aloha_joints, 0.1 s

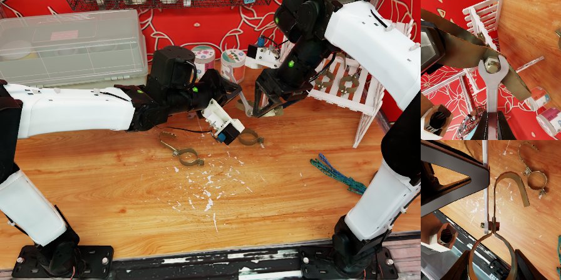R joints 25 91 95 -86 -21 -8, 245 -127 231, -3 39 -92, 55 -76 -34, 50. L joints -48 87 56 13 8 116, 305 -63 232, 53 -79 -31, 16 45 -88, 10. Camera -254 -4 708, 65 -1 -76, 0 -100 1
[-0.830, 1.521, 0.981, 0.223, 0.134, 2.031, 0.11, 0.440, 1.593, 1.665, -1.508, -0.368, -0.136, 0.55]

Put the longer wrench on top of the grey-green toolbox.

[-0.793, 1.527, 0.990, 0.190, 0.186, 1.984, 0.00, 0.440, 1.596, 1.668, -1.520, -0.372, -0.147, 0.08]
